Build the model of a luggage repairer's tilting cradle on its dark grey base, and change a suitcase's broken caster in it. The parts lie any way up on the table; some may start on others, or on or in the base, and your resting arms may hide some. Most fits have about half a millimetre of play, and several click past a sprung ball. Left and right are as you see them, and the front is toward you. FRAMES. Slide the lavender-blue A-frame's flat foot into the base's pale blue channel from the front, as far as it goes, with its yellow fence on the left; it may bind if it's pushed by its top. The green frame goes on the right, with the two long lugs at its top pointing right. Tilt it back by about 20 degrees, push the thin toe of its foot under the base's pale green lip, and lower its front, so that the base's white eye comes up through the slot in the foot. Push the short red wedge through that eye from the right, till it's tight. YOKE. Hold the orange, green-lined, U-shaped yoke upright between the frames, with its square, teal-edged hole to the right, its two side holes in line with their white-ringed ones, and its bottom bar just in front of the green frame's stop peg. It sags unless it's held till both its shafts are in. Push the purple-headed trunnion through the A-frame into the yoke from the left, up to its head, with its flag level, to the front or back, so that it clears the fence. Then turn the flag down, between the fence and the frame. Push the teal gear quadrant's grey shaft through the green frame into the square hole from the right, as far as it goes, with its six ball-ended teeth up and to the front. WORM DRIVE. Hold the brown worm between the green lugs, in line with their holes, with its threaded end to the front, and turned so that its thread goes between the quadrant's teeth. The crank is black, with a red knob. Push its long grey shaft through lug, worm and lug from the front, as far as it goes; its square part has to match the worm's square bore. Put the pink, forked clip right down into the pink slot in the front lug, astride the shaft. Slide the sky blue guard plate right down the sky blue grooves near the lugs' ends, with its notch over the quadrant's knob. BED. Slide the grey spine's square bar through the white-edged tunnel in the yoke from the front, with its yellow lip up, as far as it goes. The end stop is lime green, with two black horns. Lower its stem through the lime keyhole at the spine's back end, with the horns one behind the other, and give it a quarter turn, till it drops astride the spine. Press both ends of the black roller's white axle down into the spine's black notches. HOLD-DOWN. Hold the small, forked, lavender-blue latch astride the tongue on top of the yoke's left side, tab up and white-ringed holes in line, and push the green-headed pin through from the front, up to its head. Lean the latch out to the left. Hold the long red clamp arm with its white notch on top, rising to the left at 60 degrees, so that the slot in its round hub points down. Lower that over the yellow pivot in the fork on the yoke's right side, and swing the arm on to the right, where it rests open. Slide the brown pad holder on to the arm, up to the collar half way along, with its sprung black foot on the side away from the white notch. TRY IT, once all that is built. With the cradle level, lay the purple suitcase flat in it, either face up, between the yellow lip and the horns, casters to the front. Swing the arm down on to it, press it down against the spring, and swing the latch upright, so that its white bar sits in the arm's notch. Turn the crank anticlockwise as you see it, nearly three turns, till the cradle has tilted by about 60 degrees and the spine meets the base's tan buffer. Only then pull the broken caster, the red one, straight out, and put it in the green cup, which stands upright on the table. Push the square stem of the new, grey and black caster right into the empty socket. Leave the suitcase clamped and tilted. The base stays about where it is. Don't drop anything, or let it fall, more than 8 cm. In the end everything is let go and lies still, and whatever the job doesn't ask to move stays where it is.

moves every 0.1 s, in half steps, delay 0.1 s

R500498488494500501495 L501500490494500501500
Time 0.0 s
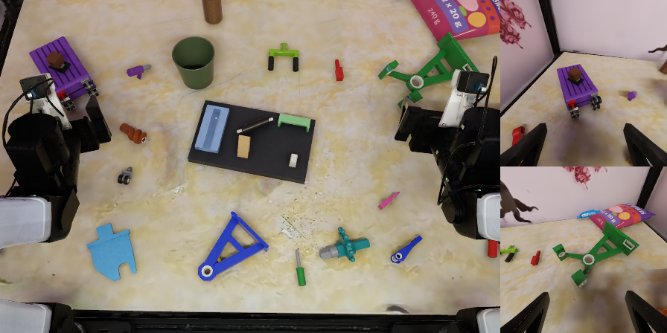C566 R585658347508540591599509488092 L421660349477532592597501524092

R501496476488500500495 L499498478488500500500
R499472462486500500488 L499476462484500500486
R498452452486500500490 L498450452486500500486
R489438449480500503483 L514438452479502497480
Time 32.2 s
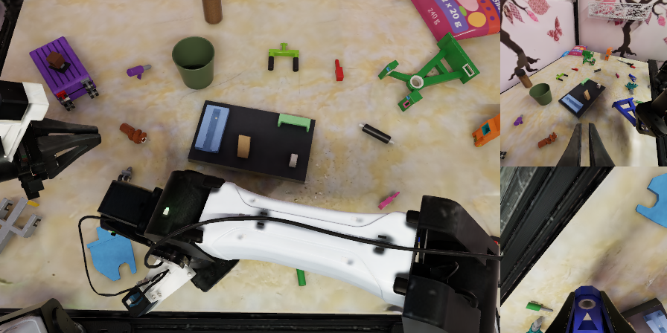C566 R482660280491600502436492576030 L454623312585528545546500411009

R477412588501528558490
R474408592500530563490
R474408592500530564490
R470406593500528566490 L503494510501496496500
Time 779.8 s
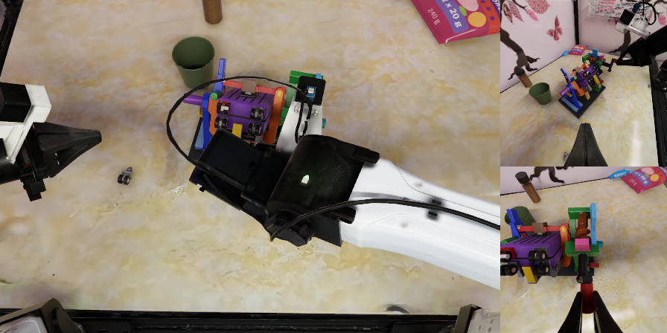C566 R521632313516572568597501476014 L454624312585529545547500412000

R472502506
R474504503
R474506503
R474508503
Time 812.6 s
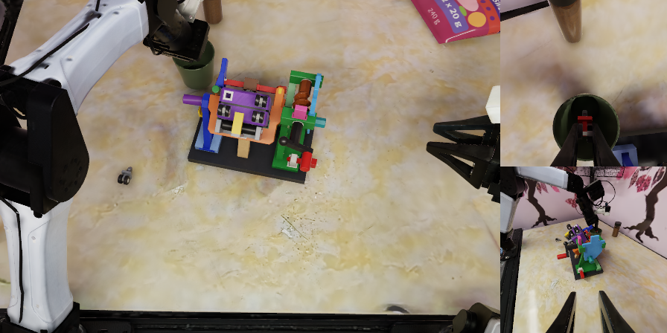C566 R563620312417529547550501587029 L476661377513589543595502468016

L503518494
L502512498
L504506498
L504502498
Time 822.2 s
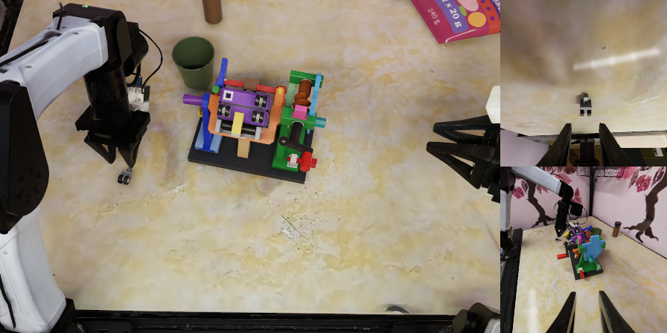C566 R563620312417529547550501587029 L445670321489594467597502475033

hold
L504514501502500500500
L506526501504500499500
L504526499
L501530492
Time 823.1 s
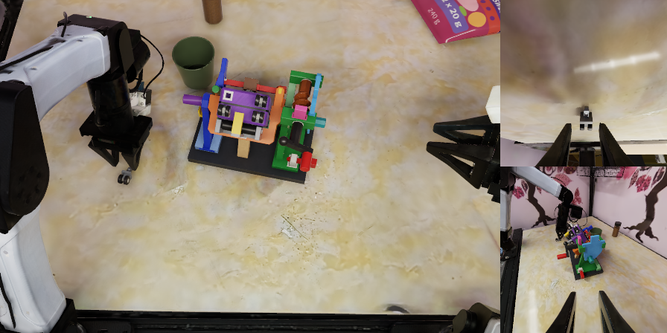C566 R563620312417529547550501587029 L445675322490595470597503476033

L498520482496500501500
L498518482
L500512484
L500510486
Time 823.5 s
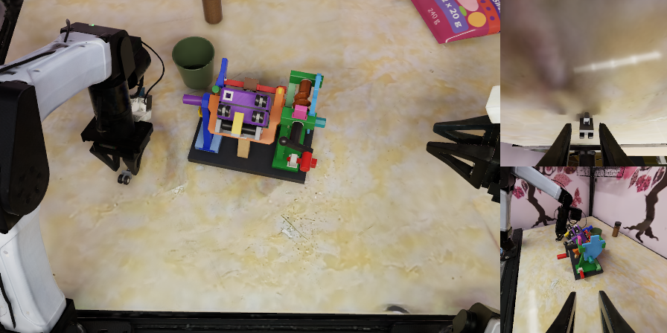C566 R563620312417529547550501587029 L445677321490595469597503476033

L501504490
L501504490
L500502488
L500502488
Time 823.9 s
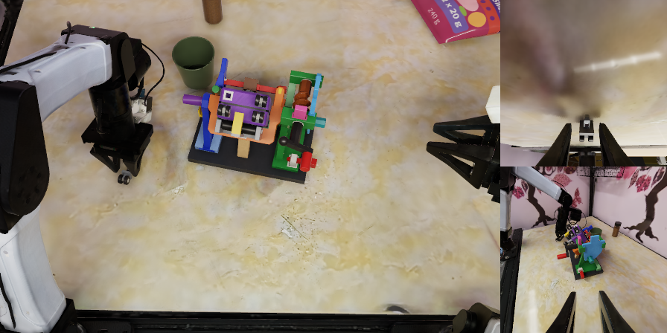C566 R563620312417529547550501587029 L445678320490595469597503476033

L500502488
L501500494
hold
L500496500
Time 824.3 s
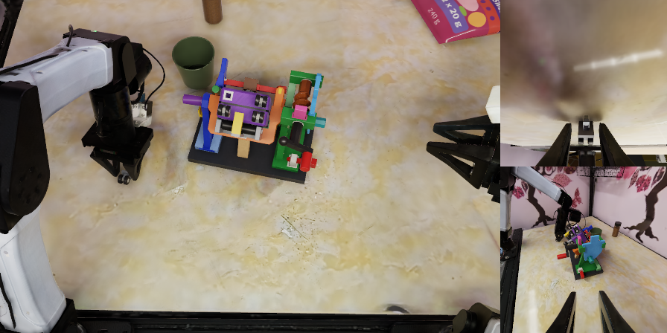C566 R563620312417529547550501587029 L445679319489594468597503476033

L500496500
L500496500
L500496502
L500496502
L500496502
L500496502
L500496502
L500496502
L500496502
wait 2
L500498500498500500466
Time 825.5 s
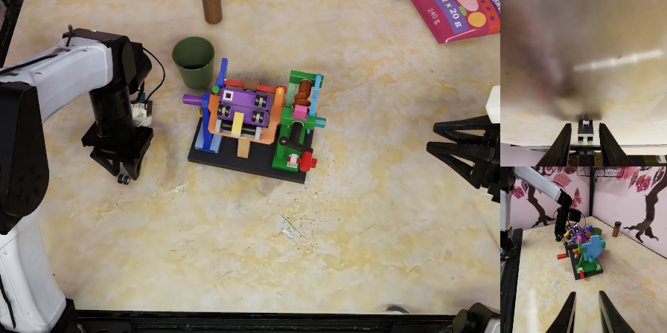C566 R563620312417529547550501587029 L445678319489594468597503476033

L500500500498500500466
L500500500498500500485
L500500500498500500485
L500500500498500500485
L497478494
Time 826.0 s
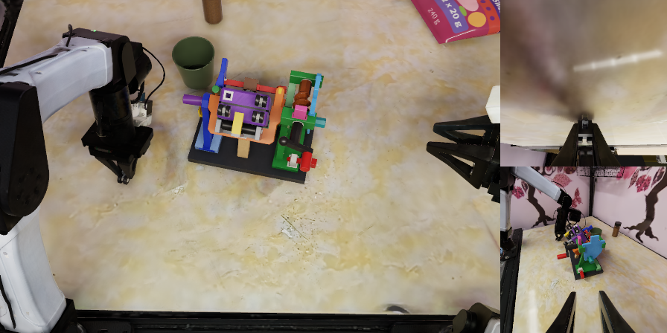C566 R563620312417529547550501587029 L445678319489594468597503476016

L496456486492500501490
L497442492496500501490
L500434500502500500490
L500450498
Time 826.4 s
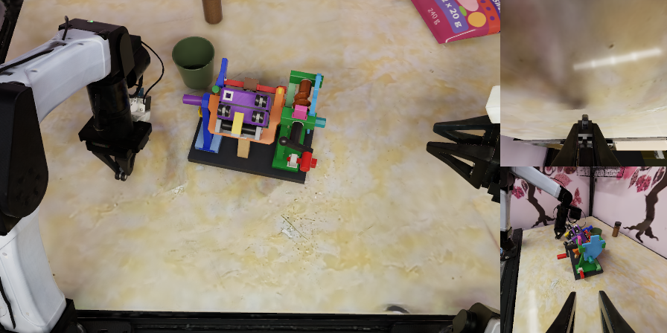C566 R563620312417529547550501587029 L445673319489594467597503476016

L497472494
L497490490
L497496492
L498498496
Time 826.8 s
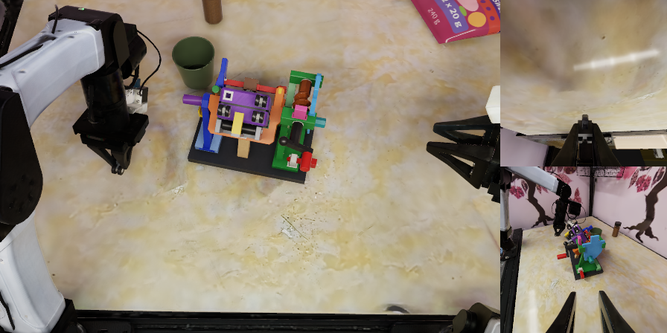C566 R563620312417529547550501587029 L445669319490594469597503476016

L498498496
hold
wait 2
R497498506502502500500 L505484507508498497490
R496496513504502499500 L510470517516496496490
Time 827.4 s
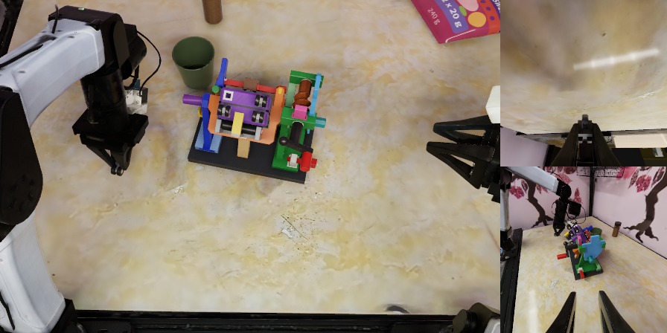C566 R564620312417529547550501587029 L445668319489594468597503476016

R490492517510504497500 L516440532529492492490
R482492518512506496500 L524416545541490489490
R477490521515508494500 L529390553550488483490
R476486529519512491500 L535374552556488481490
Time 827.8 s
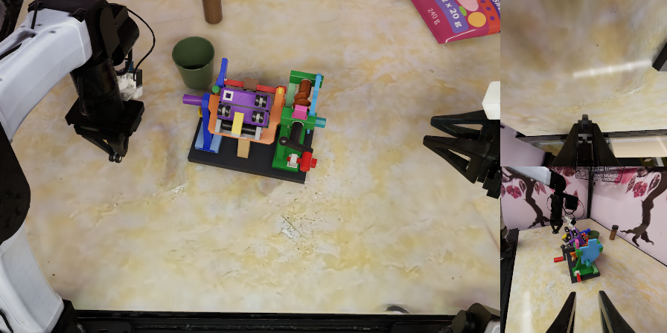C566 R562618313418527550551497586029 L447659323493598482598503479016

R475482538523516491500 L536366542558488478490
R473480544527518490500 L535364534557488476490
R466474549535522489500 L536362526555484473490
R461468555541524489500 L538360525556482469490
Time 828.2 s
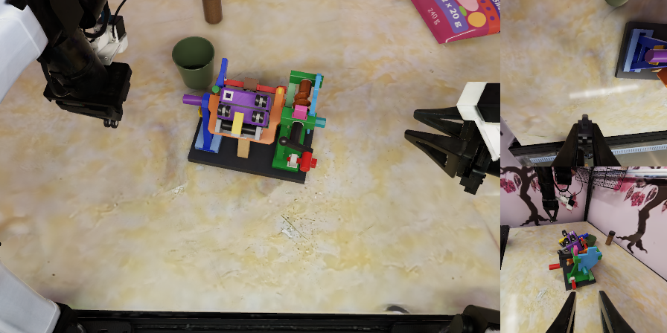C566 R555617315420525554553486584029 L451638328502599511599499485016

R455462558547526486505 L563368534551474455490
R456454562553530487505 L586374545545468442490
R452450563557532487505 L620410569530462432490
R452448563559532488500 L638444585514460424490
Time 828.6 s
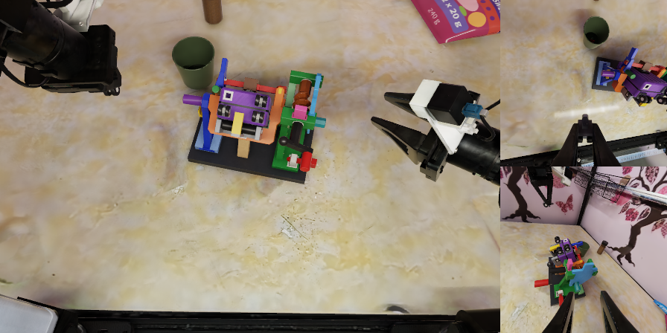C566 R544614320424520562554467577034 L459618330518592535598483495016

R450446563559532488500 L653480589496462422490
R450444563561532488500 L657504593484464423490
R447444559561532488500 L662512586474466427490
R447440557563530490500 L663508576472468427490
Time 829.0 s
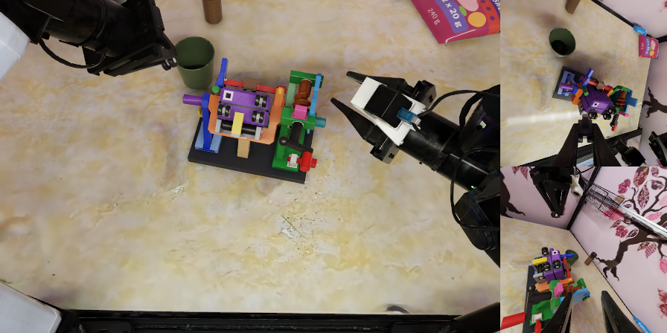C566 R532611325428511569554447565035 L480616338539585536587454514016

R452436553560528492500 L649482560477474430490
R456428548558526495500 L635462545483480434490
R463420541554522497505 L607438533495486442490
R466420535548518500505 L586426523504492451490
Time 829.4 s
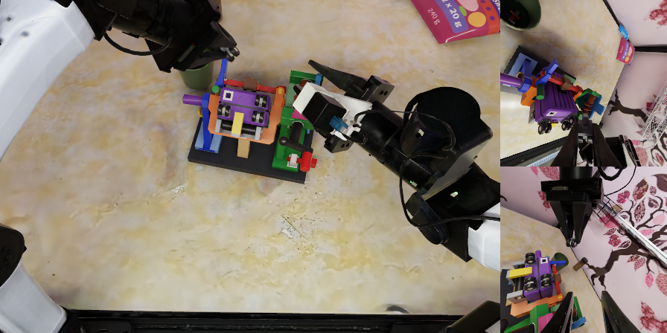C566 R520612331433504574552431551037 L500616342557577529569436534016

R475432525539516503500 L563434520507496463490
R480444519531512504500 L548440516510500470490
R492452513523510507500 L535450518513500478490
R499452510519508508500 L527460519514502482490
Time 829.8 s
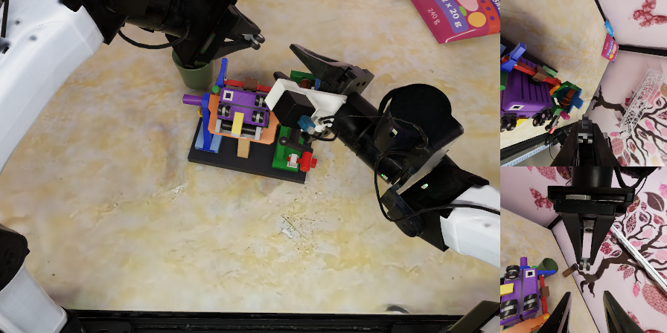C566 R515610334435498576551424541040 L507611342566569530558428539016

R503452508517508508500 L523462519514502486490
R503454506515508508500 L520466518515502488490
R503456506515506508500 L518466518515504488490
R502458504513506508500 L518468518515504488490
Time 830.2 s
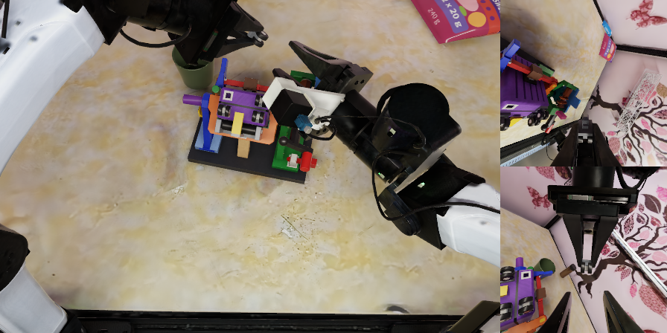C566 R515609334436496577551423538040 L508610343567568530556427539016

R501464504511504509500 L516470516515504490490
R500476502509504505500 L514478514511502493490
R500490502 L509486509507502495490
L507492505
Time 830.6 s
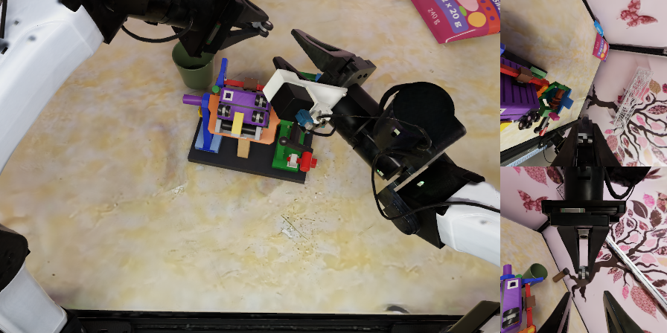C566 R515604335438489578554423532040 L509606344570564533554423535016

hold
R500504500 L500504502
L500506500
L500506500
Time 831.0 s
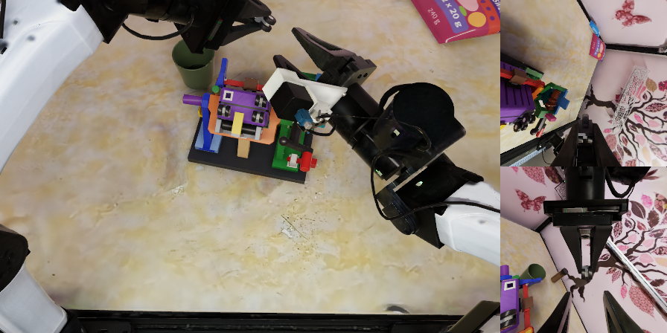C566 R515603335439489578555422532040 L510605345571562533553422533016

L500506500
L500506500
L498506500
L498506500
L500506500
L500506500
L500506500
L498506500
L500506500
L500506500
L500506500
L500506500
L498506500
R495496507 L498506500
R490492515 L498506500
R484490520 L500504500
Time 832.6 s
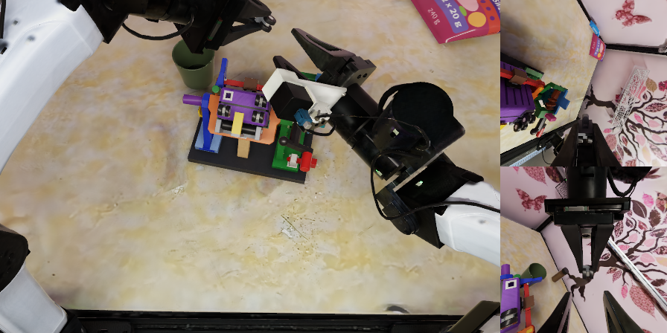C566 R515603335439489578554422532040 L510605345571562533553422533016

R481496525 L500504500
R486504518
R488508516
R488506514
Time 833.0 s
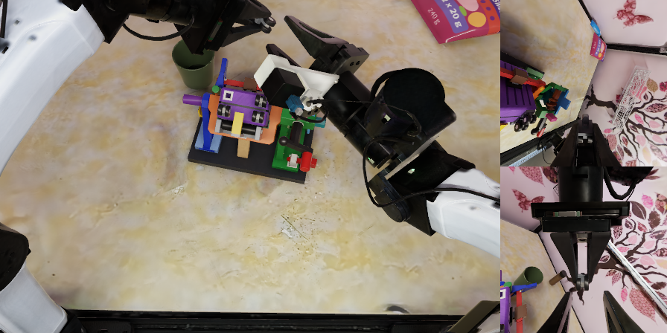C566 R513602338439488578555422531040 L510606345571563533553422534016

R488504514
R486502514
R486502514
R486502514
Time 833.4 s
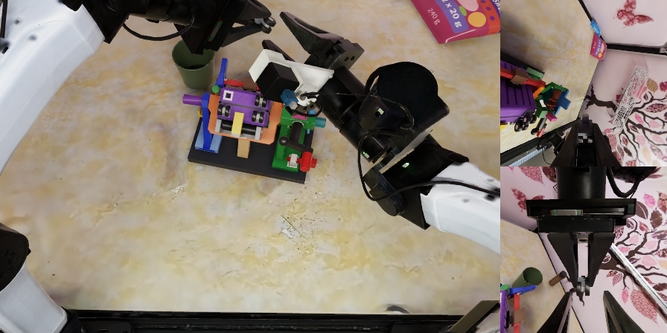C566 R511602340439489578555422532040 L510606345571563533553422534016

R487504510
R491506505
R494506503
R494506503
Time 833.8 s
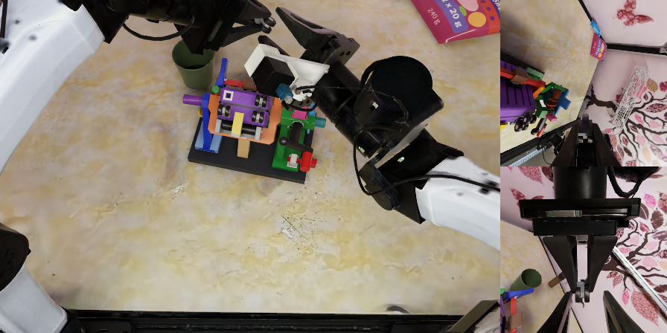C566 R510601341439489578555422532040 L510606345571563533553422534016

R494506503
R496506502
R498504502
hold
hold
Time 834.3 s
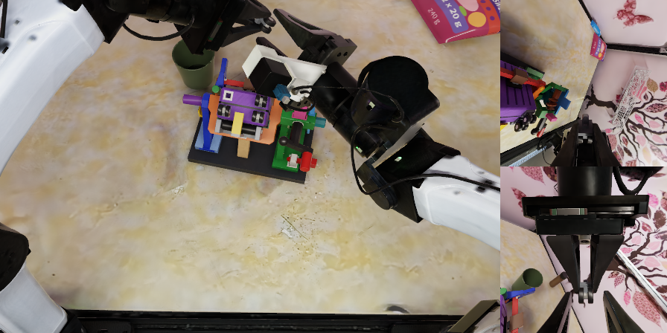C566 R510602342438489578554422532040 L510606345571563533553422534016

R500498500502500500460
R500498500502500500460
R500498500502500500482
R500496500502500502485
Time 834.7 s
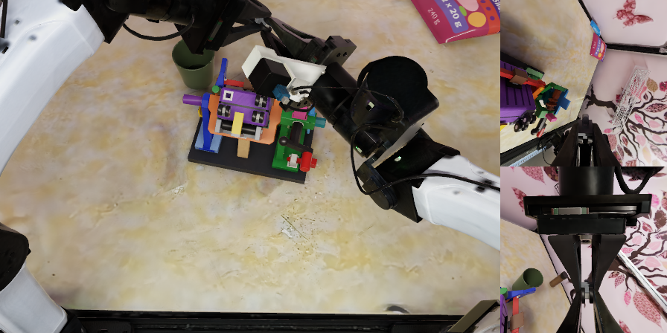C566 R509603342438490578554422533016 L510606345571563533553422533016

R500496500502500502485
R500496500502500502485
R502496500
R502496500
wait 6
L500500500500500500514
L500500500500500500512
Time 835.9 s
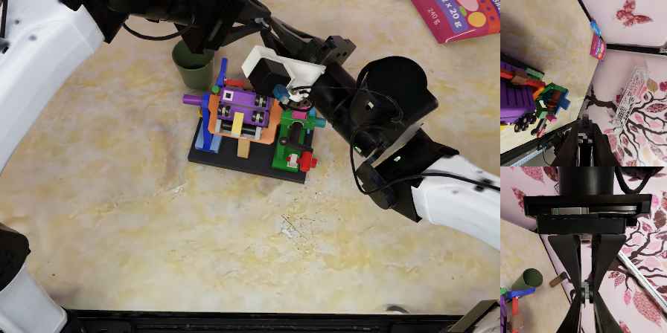C566 R509603342438489578554422532016 L510606345571563533553422533016

L500500500500500500510
R500506500
R500508500
R500508500
R500508500 L485492494498500500500
R500508500 L476488489
R500508500 L470482484
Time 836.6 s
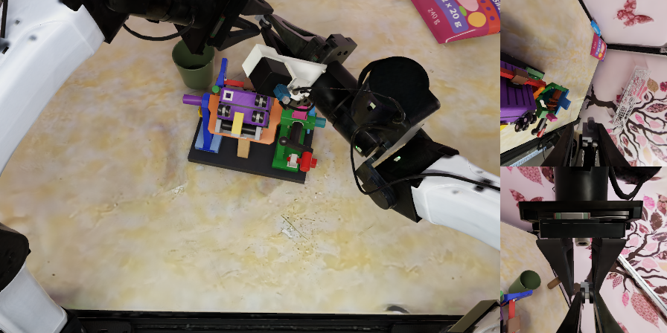C566 R509601341438487578555422531016 L510606344570563533554423534028

R500508500 L471482481
R502506502 L459466479
R504506503 L449452478502498500500
R504506503 L453452482
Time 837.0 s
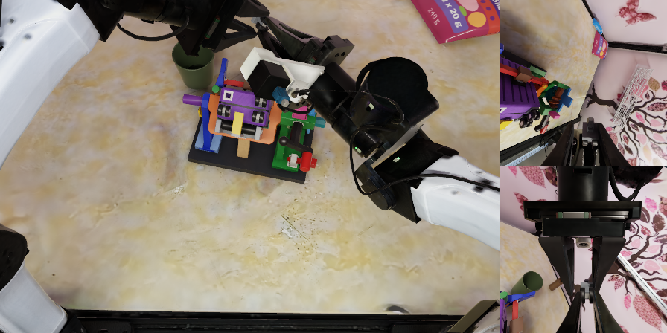C566 R508601341436488576554422532016 L508606343571564531554423534028

R507506505 L463458483
R504504503 L478468485
R502504502 L486472488
L489470491506500497500
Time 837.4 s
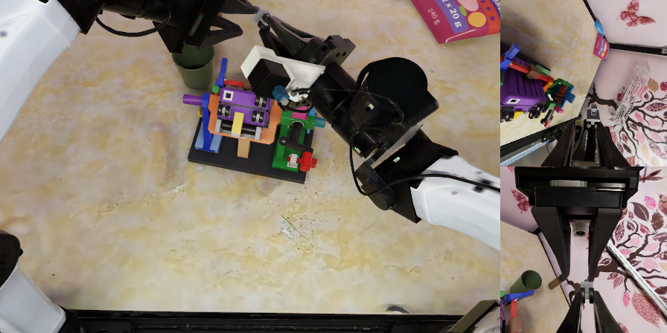C566 R509602341438488578555422531016 L504604342570565531555424536028

R500504500 L489468493507498495500
R500504500 L491470495507498495500
R498504498 L494476497506500497500
R498504498 L498490500
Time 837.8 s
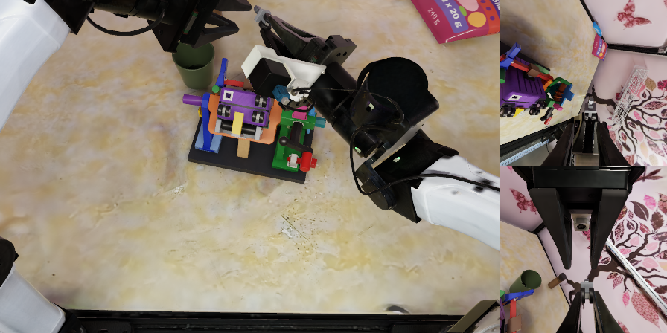C566 R509602341438488578555422531016 L503600341570564533554423534028

R498502498 L502502504
L502510504
L502512504
L502510504
L502512504
L502510504
L502510504
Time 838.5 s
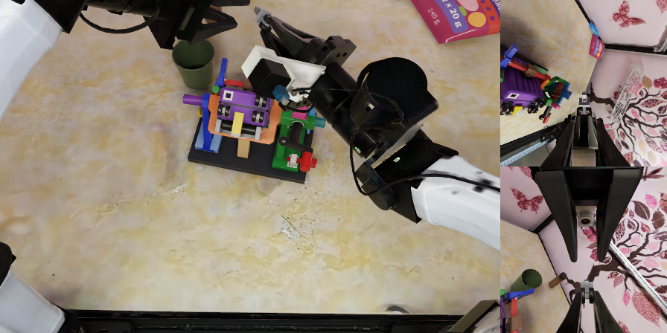C566 R509602342438489578554422531016 L503599341571562533553422533028

L502508504
hold
hold
hold
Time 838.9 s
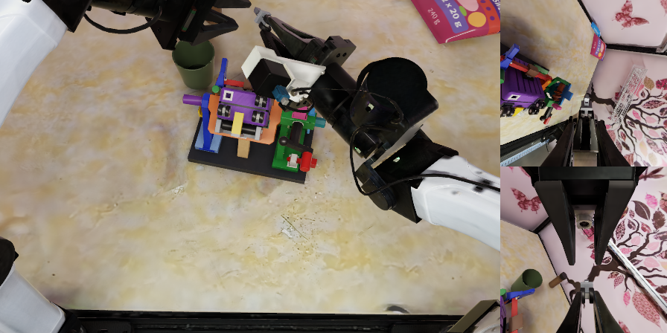C566 R509602341438489578554422532016 L503600341570563533554423534028

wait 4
L487502496512512502500
L473506491525526507500
L445516483542542513500
L424516473556552515500
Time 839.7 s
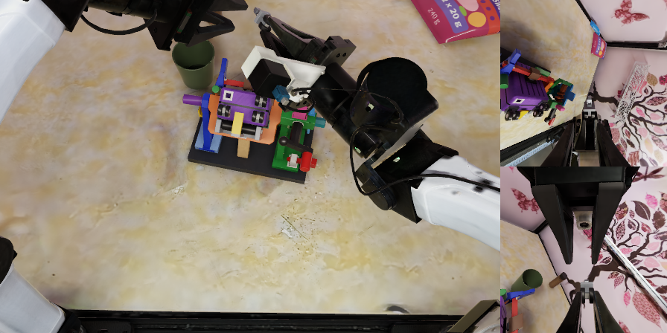C566 R509602341438489578554422532016 L501602342571564531558423527028

R506510503487516508490 L406512458572562513500
R511520509474530515490 L398510447584570511500
R510534503457548524490 L399514436592572510500
R505542491448560531490 L407518433598570510500
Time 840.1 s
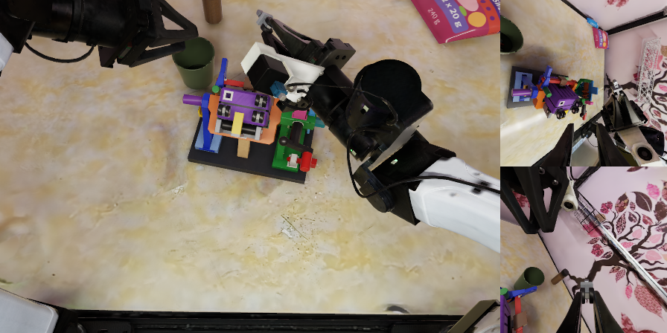C566 R510605342444493582559427534016 L483609337573561530566425491028

R502538482440572538490 L420522426602568509500
R505534477437580544490 L428522425606564509500
R505534477437582544490 L438522423608558508500
R505548475436580538490 L446524422608552506500
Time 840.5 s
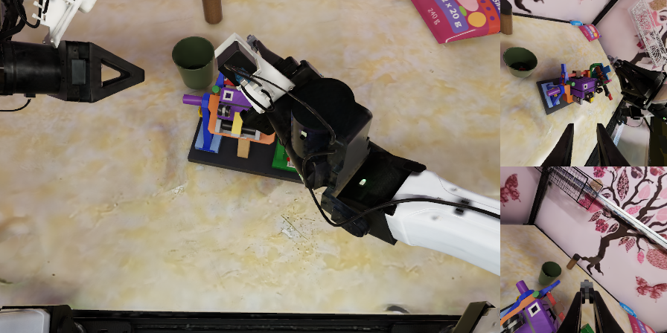C566 R505608338466511594580450534016 L466615327579552534561443445028

R507556473437572530490 L458522427602542507500
R510556468443566526490 L467520432594534506500
R516552466446562523490 L478514442579526504500
R515550462448558519490 L485512449567520503500
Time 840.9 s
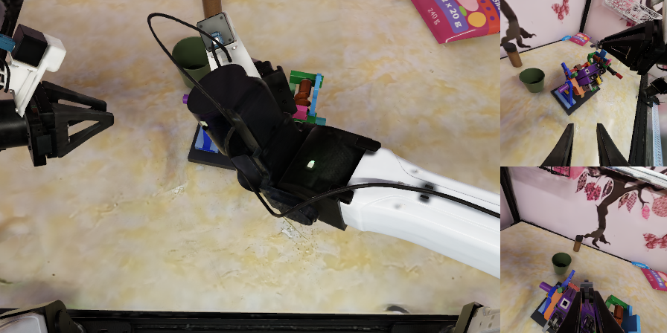C566 R500612336490535593595477519016 L456622318582540541552476418028

R513548460450556519490 L493508461548514500500
R512544456450556517490 L498508466534508498500
R511542458452552516490 L503502477522506495500
R505538461454548516490 L506498483511504495500
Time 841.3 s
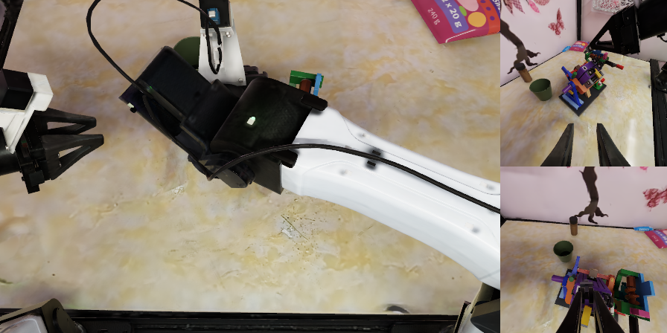C566 R497615333505556583600496497016 L453624314583532545548497412028

R502540471459538513490 L506496487505504495500
R497542480467530510490 L506496487503504494500
R505544491478518501490 L506498487501502494500
R506542501487508496490 L506498487499502492500
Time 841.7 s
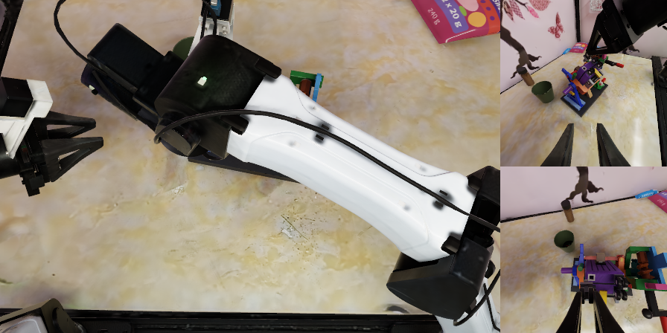C566 R493618332509570571598508480016 L453624314584531545547502412028

R515534504493504491490 L506500487497502492500
R517530506497502490490 L505498491
R513522504499502492490 L503500494
R508512503499500494490 L501500496
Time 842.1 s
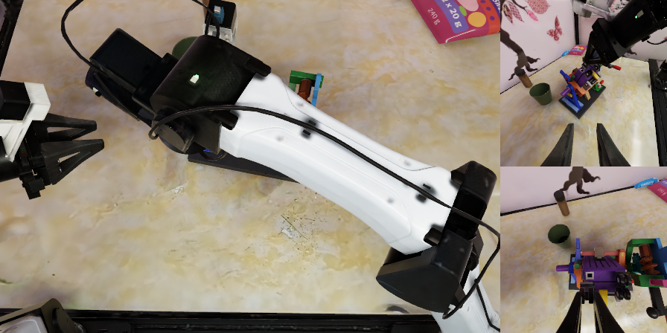C566 R494623332512573567597505477016 L454624312585528545546501411028

R506494503
R506492503
R508492503
R506492501
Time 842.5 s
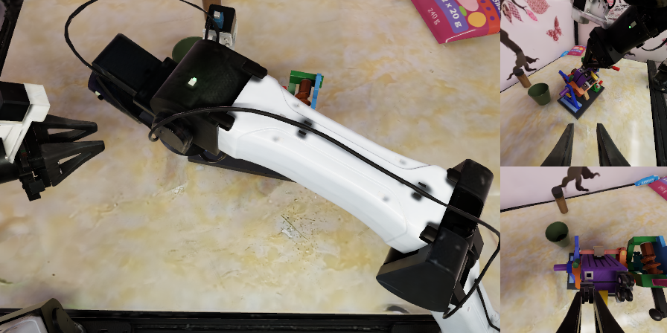C566 R495624332513573567597504477016 L454624312585528544546499411028

R506492501
R506492501
R506492501
R506492501
R506494501
R506492501
R504494501
R502494500
R502494500
hold
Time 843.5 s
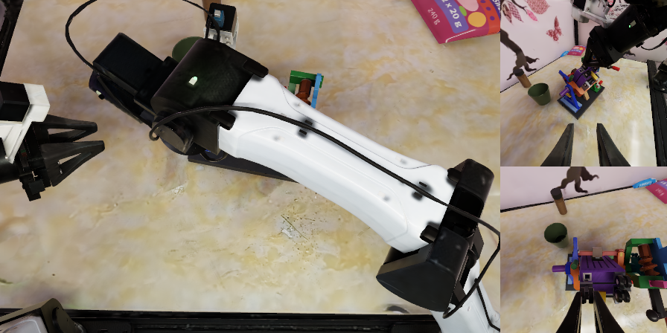C566 R495624332514573567597503477016 L454624312585528544546500411028

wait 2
R500500502
R501500504
R501502506
R503504508
R501504506
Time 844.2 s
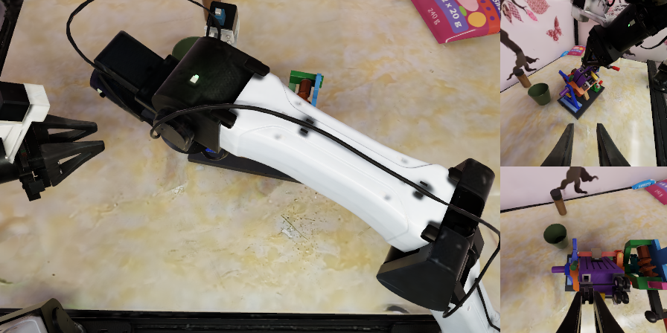C566 R496624333514573567597503477016 L454624312585528544546500411028

R499504504
R496504502
R496506501
R496506501
R496506501
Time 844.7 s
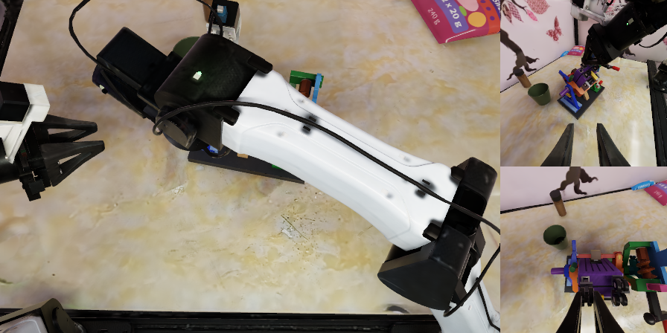C566 R496623333514572567597503477016 L454624312585528544546500411028

R496506501
R498504500
R500504500
hold
